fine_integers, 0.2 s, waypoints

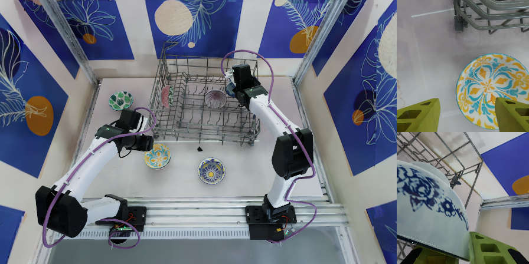R 509 -235 246, 79 -30 -53, 25 -63 73, 7. L 262 216 153, 37 -12 -92, -18 -98 6, 45. Camera -160 -20 960, 51 1 -86, -1 -100 -1
50878,-23528,24568,21761,7679,9718,673,26213,21626,15331,29796,-2493,5965,4532

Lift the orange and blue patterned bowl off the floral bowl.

51366,-25531,23068,21086,7162,9370,0,23719,22641,11331,28652,177,1538,4610
